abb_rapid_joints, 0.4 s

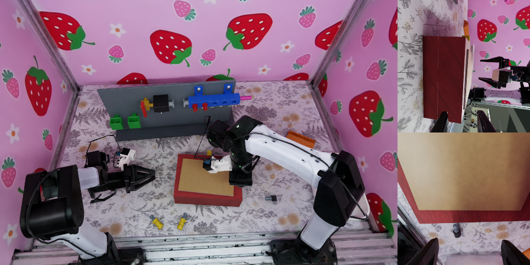R joints 44 101 83 -81 7 -37, 224 -121 125, -1 -17 -99, 99 -16 1, 70. L joints 10 95 32 -18 80 -8, 252 180 91, 18 -97 -18, 3 -18 98, 30. Camera -90 42 874, 55 -4 -84, -5 -100 1
T_ROB_R: MoveAbsJ [43.8,101.0,83.2,-81.2,7.1,-37.5], vmax, fine, tool0;
T_ROB_R: g_MoveTo 69.6;
T_ROB_L: MoveAbsJ [10.2,95.5,32.4,-17.6,79.9,-8.1], vmax, fine, tool0;
T_ROB_L: g_MoveTo 29.7;

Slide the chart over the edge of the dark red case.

T_ROB_R: MoveAbsJ [43.8,101.1,81.3,-79.2,7.0,-37.9], vmax, fine, tool0;
T_ROB_R: g_MoveTo 70.2;
T_ROB_L: g_MoveTo 30.1;
